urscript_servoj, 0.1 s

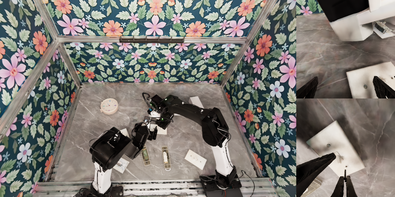R joints 38 124 101 -67 0 -9, 325 -48 69, -1 0 -100, 74 -68 -1, 5. L joints -44 111 33 51 -16 -10, 349 39 48, 81 -39 -43, -42 -91 3, 91. Camera -108 106 923, 61 -8 -79, -11 -99 2
servoj([0.6694, 2.1666, 1.7607, -1.1691, 0.0056, -0.1591]) # right
rq_move(242) # right
servoj([-0.7597, 1.9343, 0.5793, 0.8985, -0.2758, -0.1796]) # left
rq_move(1) # left

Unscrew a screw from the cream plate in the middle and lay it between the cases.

servoj([0.7030, 1.9942, 1.5986, -1.0817, 0.0238, -0.0288]) # right
rq_move(255) # right
rq_move(0) # left
